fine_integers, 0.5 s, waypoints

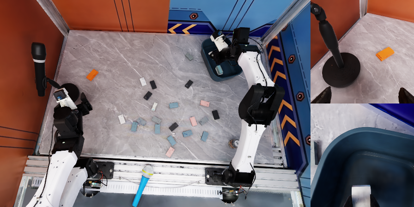R 603 -262 53, 49 32 -81, 55 -83 1, 22. L 294 389 132, 84 38 -39, 41 -91 0, 85. Camera 67 18 818, 31 2 -95, 5 -100 0
60312,-26178,5304,-27119,-8236,-8881,2223,29353,38934,13184,-23926,-5132,-15797,8487

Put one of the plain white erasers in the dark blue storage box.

60193,-26244,2515,-27309,-8142,-8599,1514,29386,38892,13171,-23931,-5006,-15893,8469
